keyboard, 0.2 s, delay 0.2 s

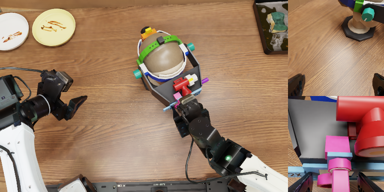R 99 757 226, -36 48 80, 89 -9 45, 49. L -225 666 250, 55 57 60, 73 0 -68, 76. Camera 888, -3 94 33, 100 3 0

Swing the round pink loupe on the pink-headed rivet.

R> d2 r4 s3
